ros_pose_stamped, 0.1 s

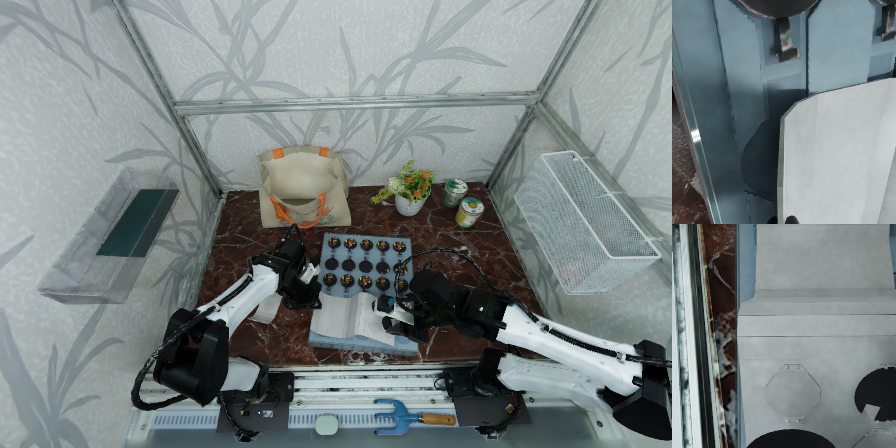R 118 -59 148, 10 62 -78, 98 -18 -2, 34. L 195 136 87, -9 -48 -87, -16 -86 49, 1. Camera -106 65 881, 60 1 -80, -2 -100 -3
right_pose: {position: {x: 0.1181, y: -0.0589, z: 0.1482}, orientation: {x: -0.726, y: -0.602, z: -0.251, w: 0.219}}
right_gripper: {position: 0.0342}
left_pose: {position: {x: 0.1950, y: 0.1362, z: 0.0872}, orientation: {x: 0.963, y: -0.087, z: -0.025, w: 0.253}}
left_gripper: {position: 0.0007}

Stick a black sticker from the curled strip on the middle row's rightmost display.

right_pose: {position: {x: 0.1181, y: -0.0588, z: 0.1515}, orientation: {x: -0.721, y: -0.605, z: -0.254, w: 0.220}}
right_gripper: {position: 0.0299}
left_gripper: {position: 0.0000}
